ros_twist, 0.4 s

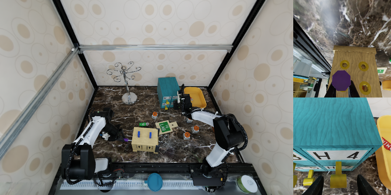R 461 -179 117, 80 7 -59, 9 -100 0, 51. L 161 217 119, -13 -51 -85, 99 -9 -10, 17. Camera -137 68 883, 65 0 -76, 0 -100 1

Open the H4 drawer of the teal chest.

right_twist: {linear: {x: -0.001, y: 0.001, z: -0.001}, angular: {x: -0.01, y: -0.01, z: -0.02}}
right_gripper: {position: 0.046}
left_twist: {linear: {x: 0.000, y: 0.000, z: 0.000}, angular: {x: 0.00, y: 0.00, z: 0.00}}
left_gripper: {position: 0.000}
